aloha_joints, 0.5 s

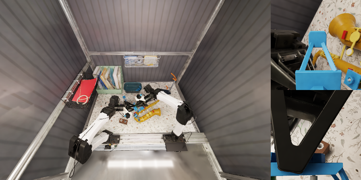R joints 34 103 85 -49 -61 -57, 236 40 224, -36 82 -44, 93 35 -10, 12. L joints -22 58 41 -17 53 96, 207 73 242, 16 -93 -32, -45 22 -86, 31. Camera -125 54 897, 63 0 -77, -1 -100 -1
[-0.382, 1.015, 0.724, -0.305, 0.926, 1.669, 0.35, 0.599, 1.796, 1.486, -0.847, -1.070, -0.995, 0.14]

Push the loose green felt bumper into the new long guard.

[-0.382, 1.015, 0.724, -0.310, 0.929, 1.667, 0.00, 0.635, 1.788, 1.506, -0.809, -1.056, -0.927, 0.00]
